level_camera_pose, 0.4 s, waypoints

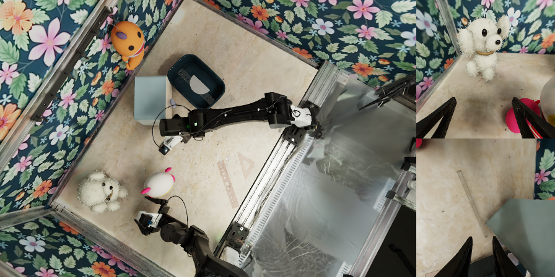R -141 985 133, -45 89 4, -70 -38 61, 33. L -258 987 -179, -88 29 38, 40 3 91, 92. Camera 1088, 0 99 10, 100 0 0
R465746283455589504430462561033 L436747205412529538540503591092

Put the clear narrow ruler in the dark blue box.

R457761276457589488413462532032
